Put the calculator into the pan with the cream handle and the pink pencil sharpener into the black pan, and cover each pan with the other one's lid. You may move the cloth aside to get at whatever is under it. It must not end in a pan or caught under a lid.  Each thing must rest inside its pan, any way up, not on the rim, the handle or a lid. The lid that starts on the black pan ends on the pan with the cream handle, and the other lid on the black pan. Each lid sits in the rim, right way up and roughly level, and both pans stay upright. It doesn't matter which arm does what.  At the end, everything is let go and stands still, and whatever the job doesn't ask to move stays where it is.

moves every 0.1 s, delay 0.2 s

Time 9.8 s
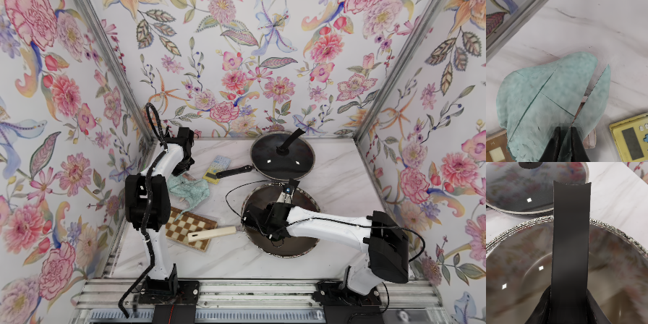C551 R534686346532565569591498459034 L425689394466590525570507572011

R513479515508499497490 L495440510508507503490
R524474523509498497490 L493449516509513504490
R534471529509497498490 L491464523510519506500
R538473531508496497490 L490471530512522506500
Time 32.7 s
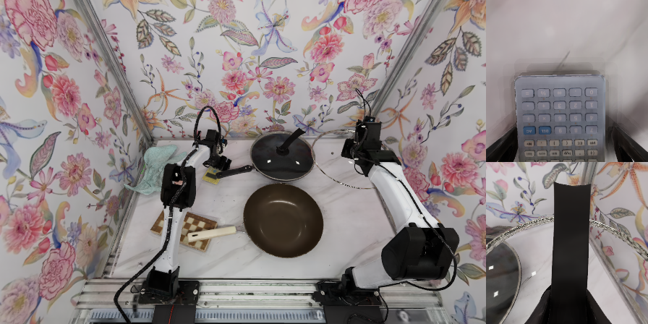C551 R604655392535560572591495460034 L466719422514593533590501457094

L500505502500499500460
L499505502500499500460
L500505501499499500460
L500505501499499500460
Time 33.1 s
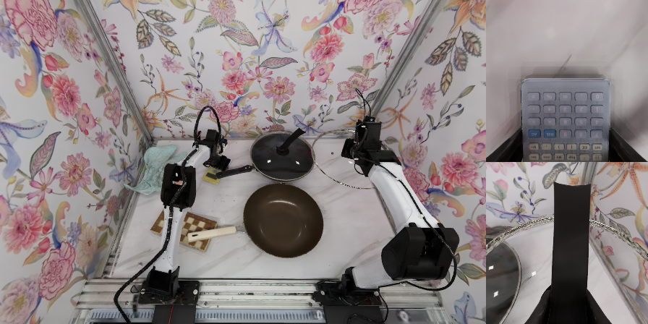C551 R604655392535560572591495460034 L466719422514593534590502457080

L500505500499499500460
L499499499
L499492498
L499480498
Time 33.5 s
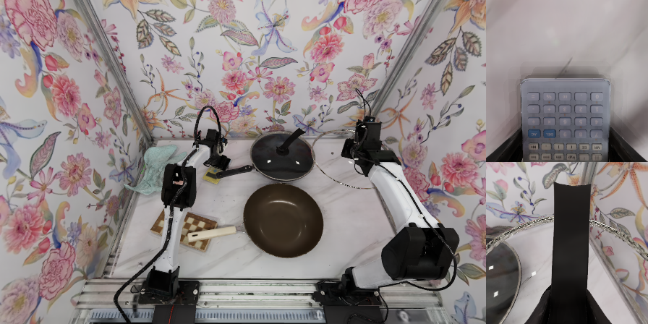C551 R604655392535560572591495460034 L466719423514593534590502457080

L499467498
L499455498
L499445499
L499456498
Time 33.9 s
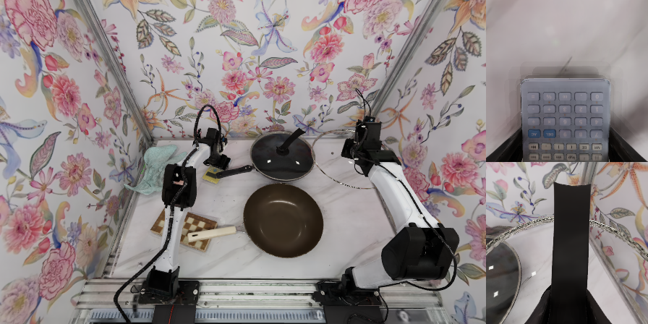C551 R604655392535560572591495460034 L466716423514594532591502458080

L498471495
L498485493
L498488494
L499487497
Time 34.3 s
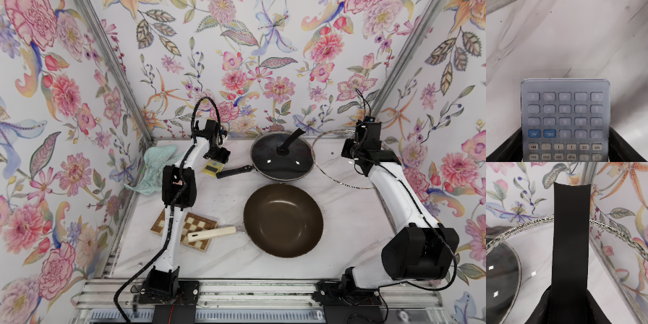C551 R604655392535560572591495460034 L466707424514593533591502458080

L499486499
L499486500
L500486501
L501485502503500499490
